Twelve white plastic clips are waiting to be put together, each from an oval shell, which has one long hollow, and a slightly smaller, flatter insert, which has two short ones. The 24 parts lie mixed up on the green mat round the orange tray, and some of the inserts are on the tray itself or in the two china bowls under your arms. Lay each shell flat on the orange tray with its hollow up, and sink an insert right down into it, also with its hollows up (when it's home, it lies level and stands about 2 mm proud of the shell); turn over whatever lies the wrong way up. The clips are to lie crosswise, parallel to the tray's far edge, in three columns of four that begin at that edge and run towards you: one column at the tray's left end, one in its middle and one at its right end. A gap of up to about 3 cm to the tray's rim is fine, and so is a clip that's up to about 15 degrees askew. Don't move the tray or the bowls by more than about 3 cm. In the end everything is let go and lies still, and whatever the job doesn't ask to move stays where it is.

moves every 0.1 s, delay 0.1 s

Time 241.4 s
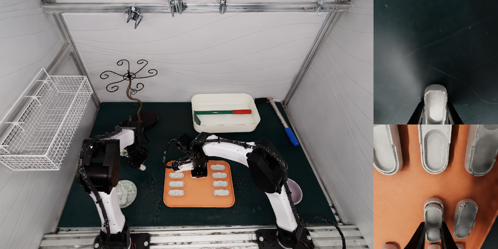C549 R516712354502600500500500600028 L446716367499600500550500587023

L501499500500501499495
R500498500 L501499500500501499495
L501499500500500499495
L501499500500500500505
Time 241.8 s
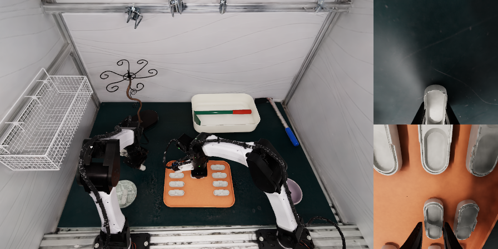C549 R516712354502600500500500600027 L446716367500600500550500586023

R500498501
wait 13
R499497500 L500497500
R500496500 L500494501
R500491500 L500487501
R500486500 L499480503
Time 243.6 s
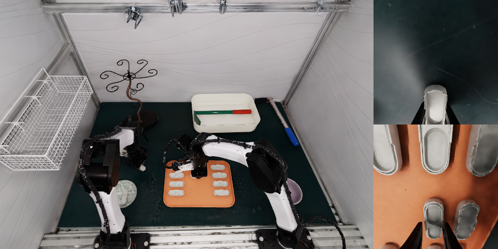C549 R517712354503600500500500600027 L446715367500600498550502586023

R500480501500502501500 L501472503501503500500
R500476502500504502500 L502466502502505500500
R503474503501509502500 L505464500503511499500
R506474503501513502500 L508464497503515499500
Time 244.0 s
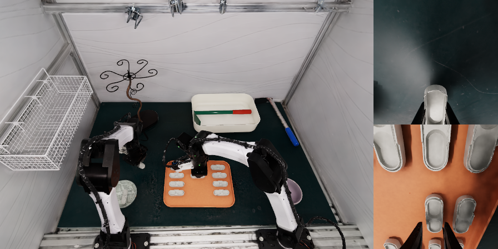C549 R517709354503600500502500600027 L446709368500600498552502585023

R510478506501518502512 L513471495502522499500
R512482508500521501512 L518478494502526499500
R515487510500523501507 L522485493502529499500
R517490511500525501500 L524489492502530499500
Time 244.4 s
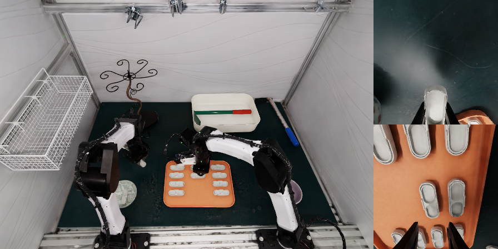C549 R520705356503600499519500598038 L450703366499600497570502572023

R520491511501525502500 L526491492503530499500
R522492511501525502500 L527492491503530499500
R523494510501525502500 L528494490502530499500
R521495512501525502500 L528495489502530499500
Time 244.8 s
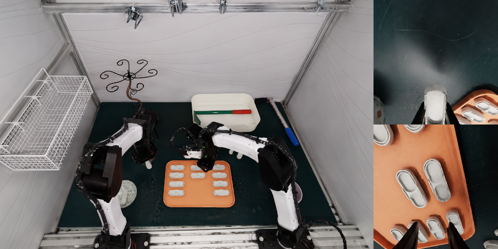C549 R527704360503600499542499591038 L460702364499600498587501548023

R521496513501525502500 L527496489502529499500
R520497513501525502500 L527496488502529499500
R521497513501524502500 L527496489502529499500
R520496512502524502500 L527495489502529498500
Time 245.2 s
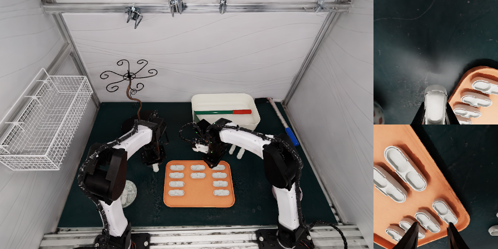C549 R535704364504600498562499578038 L469702360499600498598501521023

R520496512502524503500 L527495489502530498500
R520496513502525503500 L527495490502530498500
R520496514502525503500 L529495491502530498500
R520496514502525502500 L529495491502529498500
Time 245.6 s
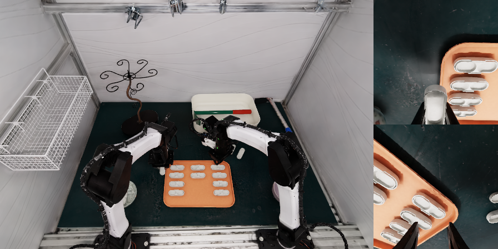C549 R542704368503600498579499561038 L478702356499600498600501492023

R520497513502524502500 L530495493503529498500
R520496512502524502500 L531495495503529497500
R521496512502524502500 L531496496502529498500
R521496513502525502500 L531498496502530498500
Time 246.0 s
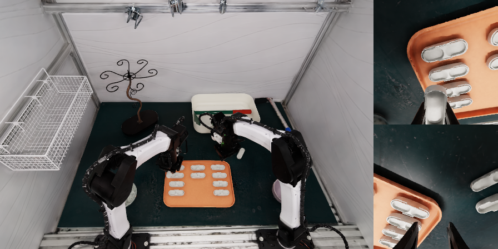C549 R550704372503600498591498541038 L487701353499600499593500464023

R520496513502525502500 L531500495501530498500
R520497513502525502500 L530502493500530499500
R520497513502524502500 L531501494501530499500
R520497514502524502500 L532500494501530498500
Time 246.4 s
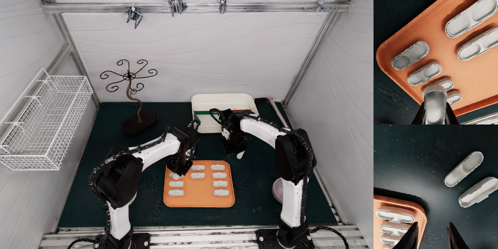C549 R557704376503600497598498518038 L497701350499600499579500439023

R520497515502524502500 L531500493501530498500
R520497516502524501500 L531500494500529499500
R519497516502524501500 L530501494500529499500
R518498516502525501500 L529501494500530499500
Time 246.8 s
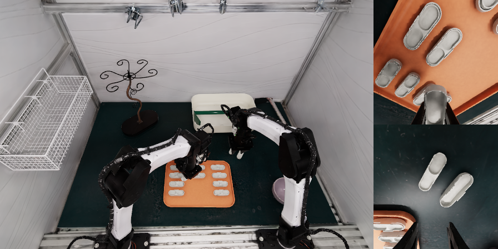C549 R564703380501600498600498495038 L506701347500600500559500419023

R516502513501525501500 L524503493500530499500
R515505511500525501500 L522504495500530499500
R511509510500525501500 L519508497500530498500
R509513510500525501500 L517512498500531498500
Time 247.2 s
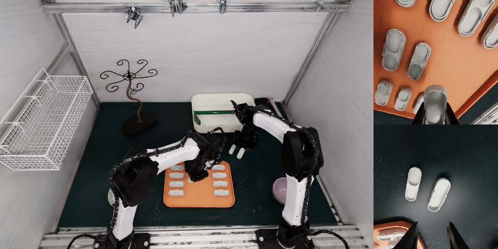C549 R570702382501600499596499472038 L513702345499600499534499406023

R505517509500522500500 L513515499500527498500
R503519508500518500500 L513516501501523497500
R501519506500514500500 L511516502501518497500
R501517504499510500500 L508513502501513497500
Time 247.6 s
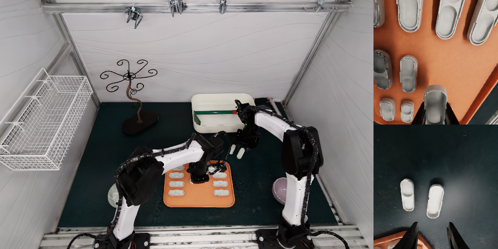C549 R570704384500600500589500455038 L515705344499600499512499401023

R502517501499508500500 L506514501501510498500
R502517501498507500500 L505515501500509498500
R502518500498507500500 L504516500500508498500
R502517501499506500500 L504515500500507499500
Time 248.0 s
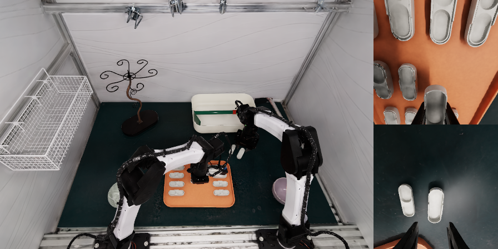C549 R571706385500600500586501450038 L515707344499600499504499400023

R502516500499504500500 L503514500500505499500
R502516500498503500500 L504512501500503498500
R501513501 L504511500500503498500
R501512501 L504509500
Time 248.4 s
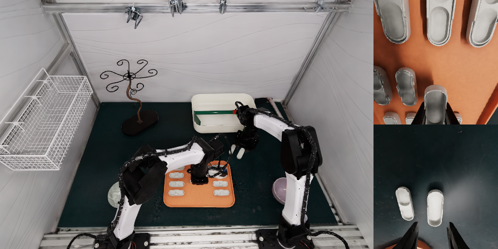C549 R571708385499600500586501448038 L515709344499600500502500400023

R501511500 L504508500
R501510501 L503508500
R501510501 L503507500
R501509500 L503506499
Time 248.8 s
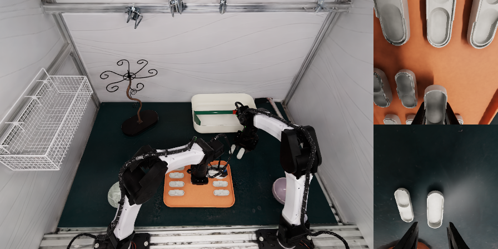C549 R571709385499600499585500448038 L516710345500600500501500400023

R501506500 L502504499
R501502500 L502502499
L502501498
L501500498
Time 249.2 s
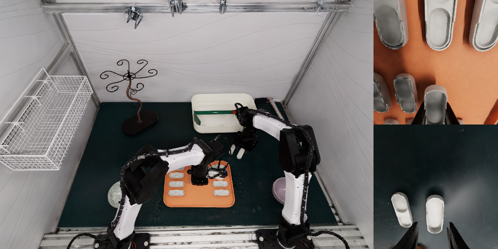C549 R571710385499600499585500447038 L516711345500600500500500400023

hold
hold
hold
hold
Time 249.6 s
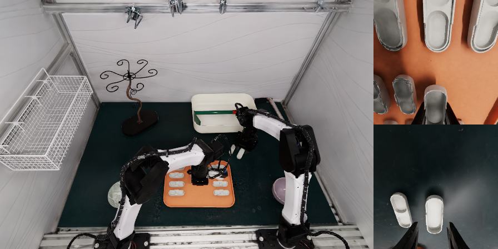C549 R571711385500600499585500447038 L516711344501600499500499400023

R500503499 L499502499
R500505499 L499504499
R500507500 L500505500
R500508501 L501506501
R500508502 L501507501
R500508501 L501508500
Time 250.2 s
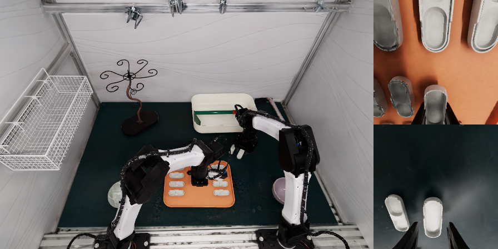C549 R571713384500600498585499447038 L516712344500600499500499400023

R500508502 L501507501
R500508502 L502507501
R500505503 L502505502
R500503502 L501503501
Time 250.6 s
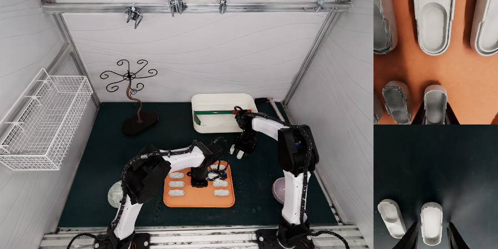C549 R571716384500600498585499447038 L516714344500600499499499400023

R500501502 L501501501
hold
hold
hold
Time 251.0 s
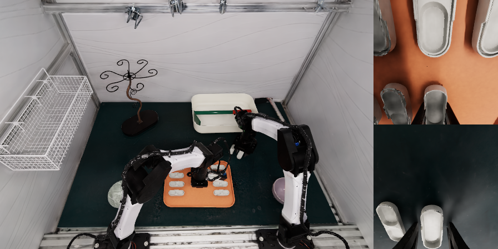C549 R571716384500600498585499447038 L516715344500600499499499400023

R500499501501500499479 L501500501501499500514
R500499501500500499479 L500500501501499500510
R500499500500500499488 L500500501501499500506
R500499500500500499495
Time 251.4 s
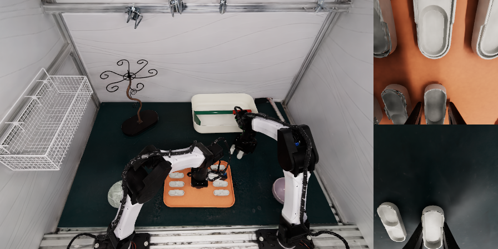C549 R571716384500600499585500447023 L516715344501600499499499400034

R500499500500500499495
R500499500500500499495
R501497500500500499505 L499497501
R501494501 L499494501
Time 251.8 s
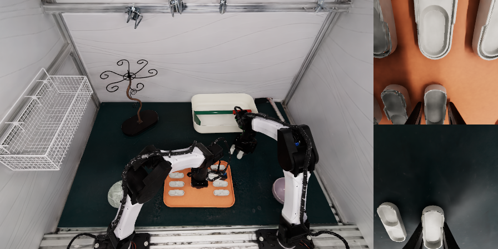C549 R571716384500600499584500447023 L516715344501600500500500400034

R501488501 L499486501
R501481501 L499478501
R499473501501498500500 L500468501500498500500
R498468499501495500500 L502458503501496499500
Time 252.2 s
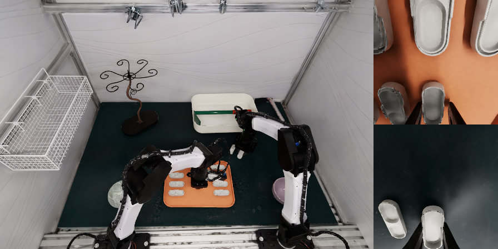C549 R571713384500600497585498447023 L516713343499600498501498400034

R495465495502490500500 L500455503502493498500
R492462493502485500500 L496455501502490499500
R486465489503478500500 L490461499502485499500
R481468488504473501500 L486466498502482499500
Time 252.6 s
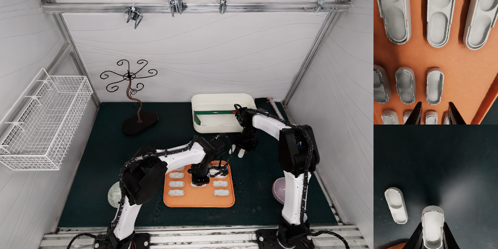C549 R570708382501600495589497454023 L516705343499600498508498400034

R478475483504470501500 L479474497502480499505
R476481479503469501500 L472479497502479499505
R474487474502469500500 L463484496501478500500
R472489473502469500500 L460485496501478500500
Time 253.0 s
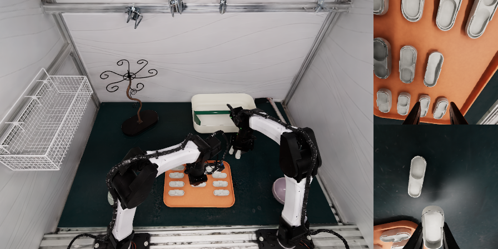C549 R563705376501600496598498480023 L509701342499600498527499404037

R471489474503469501500 L458485496502478499500
R471488476503470502500 L456484496503478498500
R471487478504470502500 L456485496503478498500
R470488478504470502500 L457485497504479498500
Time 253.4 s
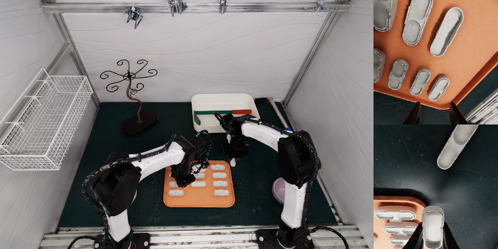C549 R554705367503600495600498509023 L494699339498600497548498412037

R470488477504470503500 L457487497504479498500
R470489477504470503500 L456488496503480498500
R470489477504470503500 L456488496503480499500
R469489477504470503500 L456488495503480499500
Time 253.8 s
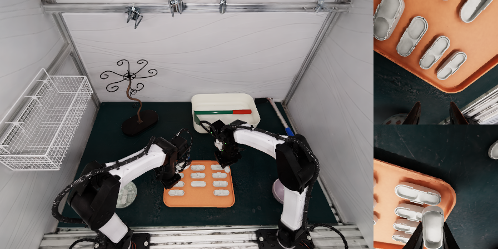C549 R545705359504600495593498537023 L480697337500600499566499425037

R469489476504470503500 L455489493502480500500
R470489476503470503500 L454490491501480500500
R470489476503471504500 L453490490501481500500
R470489476503471504500 L454491489500482500500
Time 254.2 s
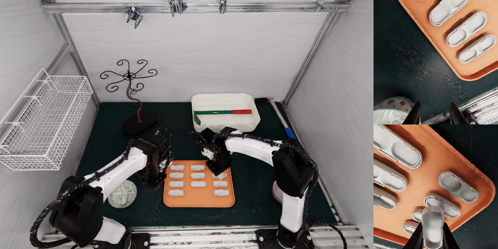C549 R535705350504600496579499562023 L466695336501600500581499441037

R470489476503471504500 L454491488500482501500
R469489476502470504500 L454491488500483501500
R470489478502470504500 L456492487500484501500
R470489480502470504500 L458492487500484501500
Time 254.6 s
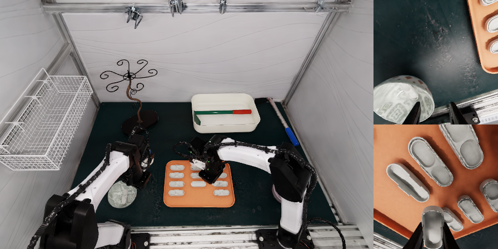C549 R527705341505600497558500581023 L451694333501600501593500462037

R472492483502470503500 L464495488500485500500
R475495484501470503500 L468497489499485500500
R480503487500470501500 L475503490499485500500
R484507489500470501500 L480507492500485501500
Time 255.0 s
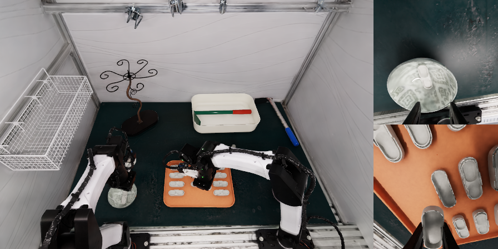C549 R520705335504600499531500595023 L439694330501600499599499483037

R487505494500477502500 L488505494501490501500
R489505497501481503500 L491506499502491501500
R491507498501484503500 L493506503504492501500
R492509497501485502500 L494508502504492501500
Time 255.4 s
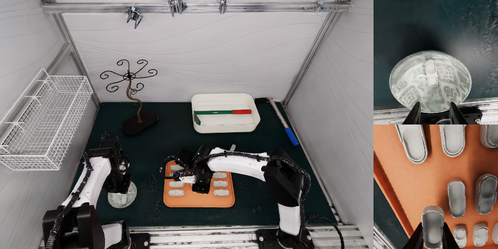C549 R518706335503600500516500599023 L437697329501600498600499491037

R495509496500488501500 L495505502503494501500
R496509496499489501500 L496503503503495501500
R497508497499491501500 L496503504503495501500
R497509497499491501500 L497506503503495501500
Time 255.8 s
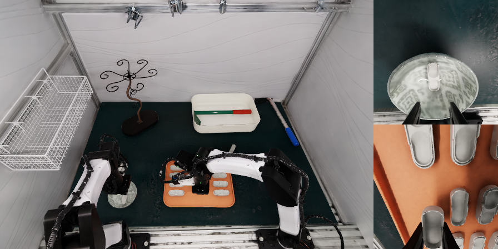C549 R517709334503600500508500600023 L437700329501600499600499496037

R498509497499492501500 L497506502502495501500
R498508497500493501500 L497505502502496501500
R498507497500495501500 L497503503502498501500
R497504497500496501500 L497502502
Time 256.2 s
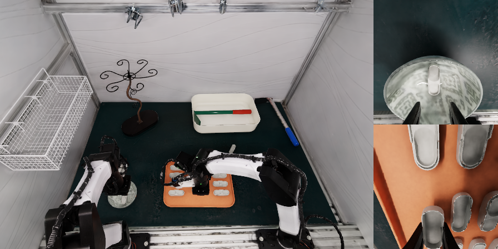C549 R517711334503600500504500600023 L437702329501600499600499499037

R497503497499496501500 L498500502
R497502497499497501500 L498500501
R498502496499497501500 L498499501
R498501497499497501500 L498499501
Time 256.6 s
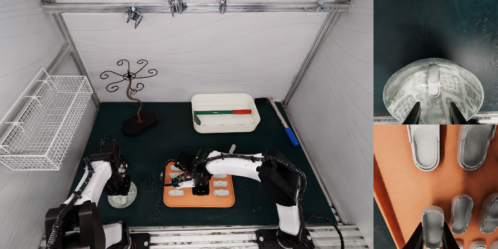C549 R517711335503600500503500600023 L436702329501600500600499499037

R498501497 L498499500
R499501497 L498499500
R499501498
hold
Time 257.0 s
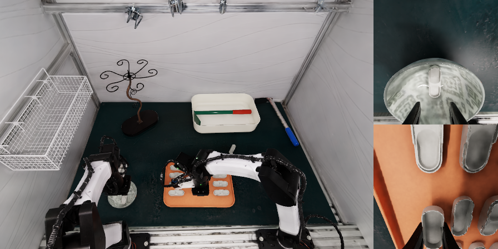C549 R517712334502600500501500600023 L436702329501600500600499500037

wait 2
R500502499 L500501500
R499504499 L500503500
R500506499 L500506499
R499507499 L500508499
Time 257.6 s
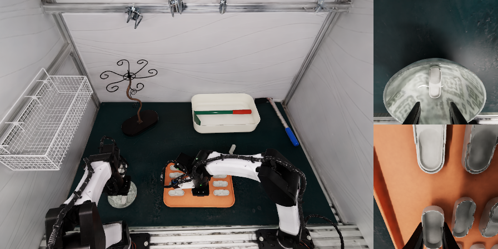C549 R517712334502600500501500600023 L436703329501600500600499500037

R499507500 L499509500
R499507500 L499510501
R499507500 L499510502
R500507500 L500511502
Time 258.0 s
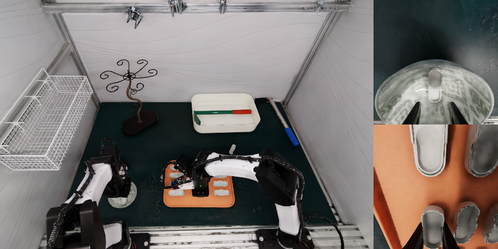C549 R517714334502600500501500600023 L436706328501600500600499500037

R499505500 L499512502
R499503500 L499512502
L500509502
L500508502
